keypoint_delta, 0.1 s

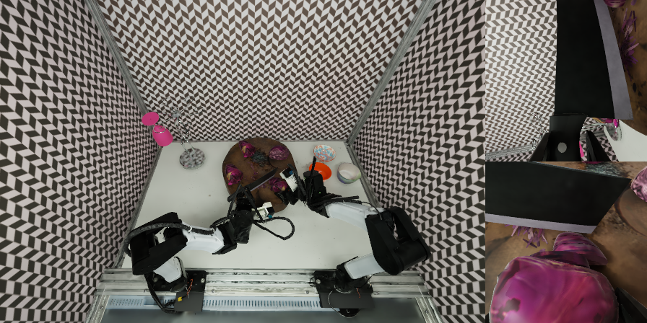R 165 779 463, -56 59 58, 72 1 69, 83. L -2 699 402, 10 10 99, -18 98 -8, 31. Camera 882, -2 78 62, 100 2 0

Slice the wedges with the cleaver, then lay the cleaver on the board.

R500500500503498502492499494 L504482501508453504491514497
